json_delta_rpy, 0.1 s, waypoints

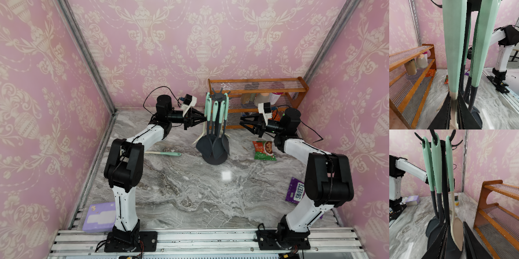R 411 -161 267, 27 96 0, 96 -27 -1, 27. L 423 3 275, -5 -100 -1, -100 5 4, 11. Camera -121 60 857, 63 -1 -77, -1 -100 1

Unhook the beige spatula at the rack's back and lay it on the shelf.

{"right": {"position": {"x": 0.3, "y": -0.5, "z": -0.2}, "rotation": {"roll": -0.2, "pitch": 0.1, "yaw": -0.1}, "grip": 0.28}, "left": {"position": {"x": -1.2, "y": 1.9, "z": 12.7}, "rotation": {"roll": 0.2, "pitch": -1.5, "yaw": 0.9}, "grip": 0.00}}
